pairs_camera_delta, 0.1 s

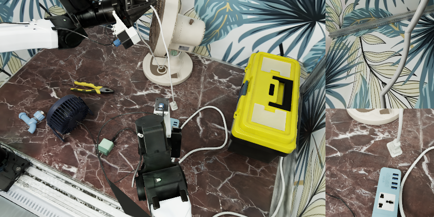R -2 57 639, 7 -34 94, 100 7 -5, 52. L -29 -273 593, 98 -16 -14, 18 29 94, 3. Camera 750, 0 -56 -83

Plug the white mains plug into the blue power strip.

R: position x=+0 y=+0 z=+0 rotation rx=+0.0 ry=+0.1 rz=+0.0 grip=-1 | L: position x=-5 y=-3 z=-10 rotation rx=+0.4 ry=+0.7 rz=-0.8 grip=-3
